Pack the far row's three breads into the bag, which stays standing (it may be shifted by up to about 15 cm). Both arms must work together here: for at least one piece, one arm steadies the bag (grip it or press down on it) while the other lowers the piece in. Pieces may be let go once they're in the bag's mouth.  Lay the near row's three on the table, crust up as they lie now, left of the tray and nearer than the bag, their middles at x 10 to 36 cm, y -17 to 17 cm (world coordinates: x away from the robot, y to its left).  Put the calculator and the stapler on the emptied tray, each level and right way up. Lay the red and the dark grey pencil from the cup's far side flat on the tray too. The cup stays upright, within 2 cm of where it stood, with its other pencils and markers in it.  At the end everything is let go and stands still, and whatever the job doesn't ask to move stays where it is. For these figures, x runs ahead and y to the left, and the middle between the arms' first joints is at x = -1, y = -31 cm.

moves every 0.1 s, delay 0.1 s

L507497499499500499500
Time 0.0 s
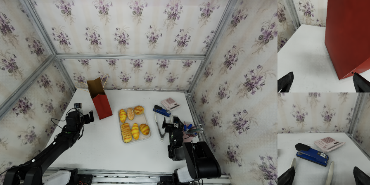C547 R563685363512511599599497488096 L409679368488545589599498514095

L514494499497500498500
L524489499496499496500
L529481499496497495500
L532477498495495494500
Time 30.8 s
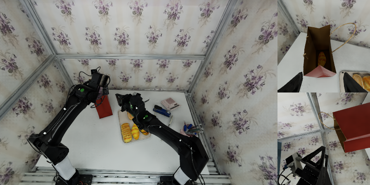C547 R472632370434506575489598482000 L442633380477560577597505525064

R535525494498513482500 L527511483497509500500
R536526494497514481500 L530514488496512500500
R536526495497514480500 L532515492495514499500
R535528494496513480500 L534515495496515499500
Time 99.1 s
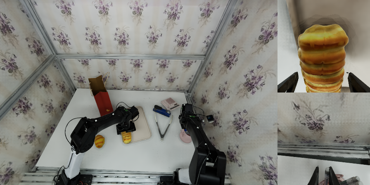C547 R609679343579559518509518402017 L482713343499600496597502523079

R501501499500500500495 L501504500499500500495
R501501499500500500493 L501504500499500500490
R501501499500500500494 L501503500499500500490
R500500500500500500495 L501502500500500500490
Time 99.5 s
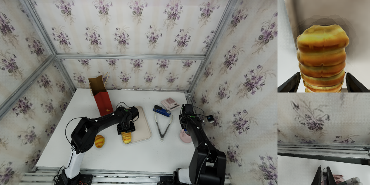C547 R610679343579559518509517402006 L481714343499600496597502523067

R500499500500500500495 L501500500500500499490
R500499500500500500495 L501499500500500499490
L501500500500500500490
R500500500500500500505 L500500499500500500490
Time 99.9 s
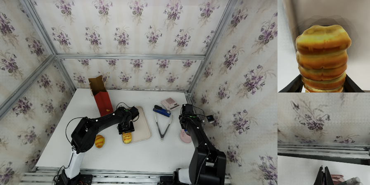C547 R610679343579559518509518402005 L482714343499600496597502523058

L500499499500500500495
R502492498 L500499499500500500495
R503485497 L500499500500500500495
R505475495 L500500500500500500505
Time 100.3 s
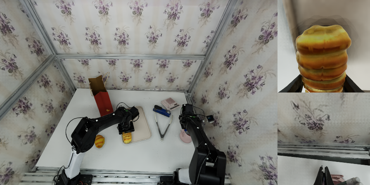C547 R610679343579559518509517402005 L482714343499600496597502523057

R507465494
R508458494
R508456492
R508457491
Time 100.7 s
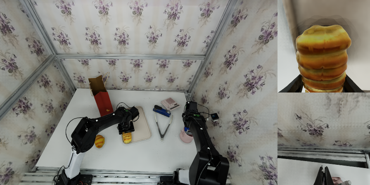C547 R612670342579558518508518402005 L482714343499600496597502523057

R508457490
R508457490
R507456491
R504455492
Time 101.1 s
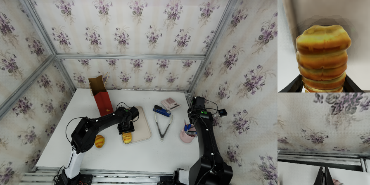C547 R616656340579558518508519402005 L482714343499600496597502523057

R502454493
R500458494
R500465496496499501500
R497470496494498501500
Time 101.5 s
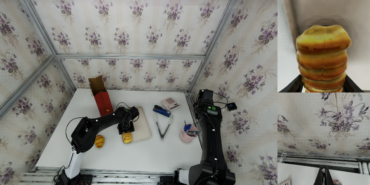C547 R617641339580557520509522403005 L482714343499600496597502523057

R496471496493497501500
R488479494490490501500
R481488493487484500500
R476500492483480499500
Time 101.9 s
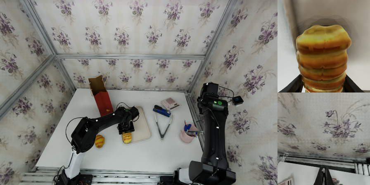C547 R616632338579558520513517402005 L482714343499600496597502523057

R472502493483477499500
R472505492484476498500
R473509493484476498500
R473512494484476498500
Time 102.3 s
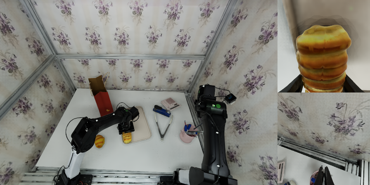C547 R608633337574561527534501406005 L482714343499600496597502523057

R473512496484476498500
R473512496484476499500
R473512496484476499500
R473512495485476499500
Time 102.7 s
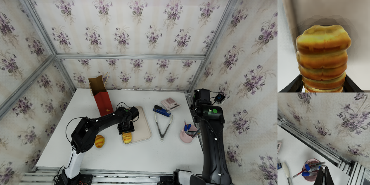C547 R600637336568566533554486417005 L482714343499600496597502523057

R473513494485475498500
R472514494485475498500
R471514494485476498500
R470514495485476498500
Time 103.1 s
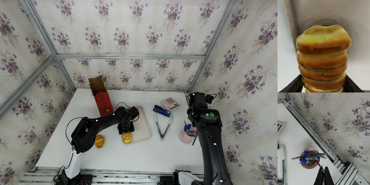C547 R591642335559571539574472439005 L482714343499600496597502523057

R470515495485476499500
R468517494485476498500
R467518494485476498500
R464519494486476498500
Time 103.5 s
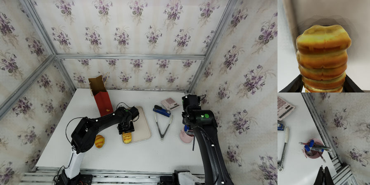C547 R581647335550576540585463464005 L482714343499600496597502523057

R464519494486477498500
R461521495487477498500
R460522495487477498500
R472517496490484499500
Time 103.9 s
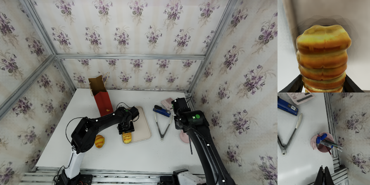C547 R570652335543580541590458488005 L482714343499600496597502523057

R472517498491485499500 L498487499
R468519499491485498500 L497474499
R468519499492485498500 L497470500
R467520500492486498500 L490460499
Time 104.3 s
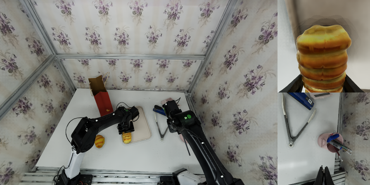C547 R558659334537584541589456511005 L482712343498600495597503523057

R468520501493486498500 L481455497
R465520502493485499500 L476450495501502499500
R464520502493485499500 L466455496502502498500
R464519502493484499500 L458465495502503498500
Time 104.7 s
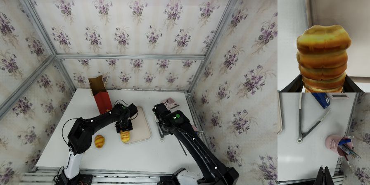C547 R550664335533586539586455525005 L478704342498600495597503523057

R466518502494485499500 L456476492501504499500
R468518501493485499500 L454484491500505499500
R469517501493485499500 L456488492501506499500
R469516501493484499500 L455490493502506498500
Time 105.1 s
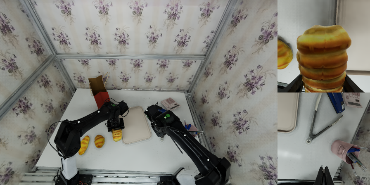C547 R540669335529588538579456541005 L464698340498600494597504522057

R477511500495488499500 L470489497503505497500
R477511500495488499500 L471489499504506497500
R475511499494486499500 L469491498504506497500
R472513500493484498500 L461492496503506498500
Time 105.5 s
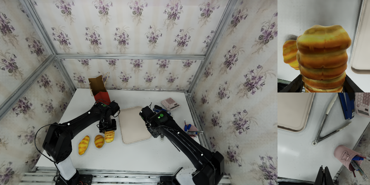C547 R532674335525590537571457556005 L451698338498600493598504519057

R469513500492482498500 L457490495503505498500
R468512501492481499500 L458490496504506498500
R470507501494483500500 L465492496503507498500
R469507500493482500500 L464492496503507498500
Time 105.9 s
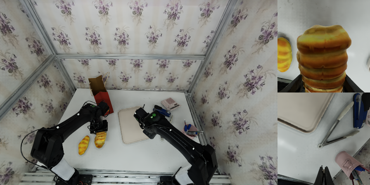C547 R525678335523591533560460569005 L438697336498600492598503518057

R467508500492480499500 L462493496503508498500
R472507500493483499500 L469493496503506499500
R472508499493481499500 L468492496504507499500
R470508498492479499500 L466493495504507499500
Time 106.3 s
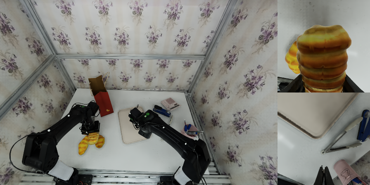C547 R517682336519593530545465582005 L426697334499600493599502514057

R475505498493483499500 L472494496503506499500
R472507498492482499500 L469493496503506499500
R471508497491480498500 L468493496503507499500
R467510497490476497500 L461494493503507499500
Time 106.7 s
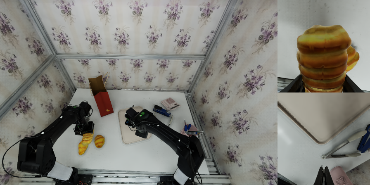C547 R509684336516595527529470591005 L416697333500600493599501512057

R466512495488474497500 L458494493503507500500
R467513494488473496500 L460494493503508500500
R468512493487473496500 L461494493503509500500
R468513492487473495500 L460498492503509500500
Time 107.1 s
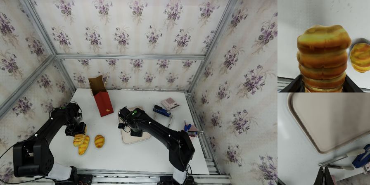C547 R500688337513597522508476597005 L404697332501600493599500511057

R469515491487473494500 L460502492503509500500
R470518490487473493500 L464511494503508500500
R472519489487474492500 L469518497504508501500
R482514490489481494500 L480515501503507501500
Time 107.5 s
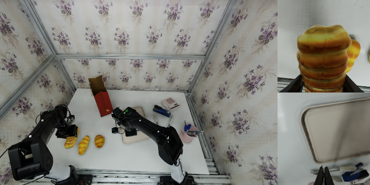C547 R488694337513598516479487597005 L390700328502600493600499508057

R487514490490484494500 L486518503503506501500
R491514489492487493500 L488518506504505501500
R489515490493488493500 L489520504503503501500
R491515490493490494500 L490516504503502501500
